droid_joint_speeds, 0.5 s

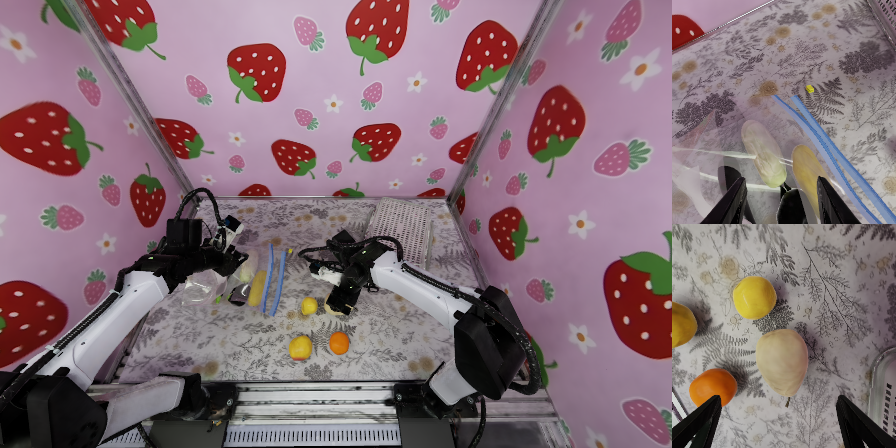R joints 39 93 69 -52 -11 -26, 246 -69 117, 8 28 -96, 92 -40 -4, 90. L joints -4 72 54 -30 15 22, 344 230 186, 61 -32 -73, -53 -85 -7, 49. Camera -51 -55 796, 64 0 -77, -1 -100 0

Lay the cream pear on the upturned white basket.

[0.00, 0.01, 0.01, -0.01, 0.01, 0.00, 0.03, 0.12, -0.03, 0.06, -0.19, -0.01, -0.07, 0.47]
